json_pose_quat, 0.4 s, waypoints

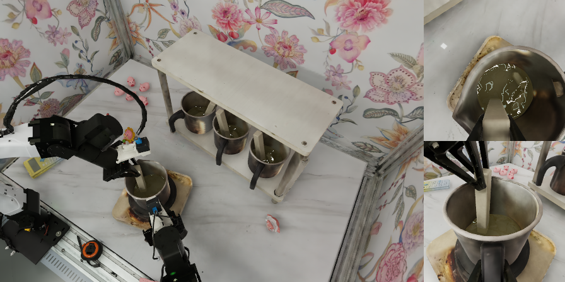R 202 -30 130, 53 79 -30, 83 -55 0, 18. L 249 73 169, 31 -41 -86, -73 -69 6, 23. Camera 51 -301 880, 47 28 -84, 51 -86 0
{"right": {"position": [0.202, -0.030, 0.130], "rotation": [0.280, -0.710, -0.380, -0.523], "gripper": 0.018}, "left": {"position": [0.249, 0.073, 0.169], "rotation": [0.133, 0.889, -0.373, 0.231], "gripper": 0.023}}

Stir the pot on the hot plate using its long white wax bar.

{"right": {"position": [0.201, -0.030, 0.130], "rotation": [0.281, -0.708, -0.381, -0.524], "gripper": 0.000}, "left": {"position": [0.238, 0.069, 0.173], "rotation": [0.126, 0.900, -0.348, 0.231], "gripper": 0.000}}
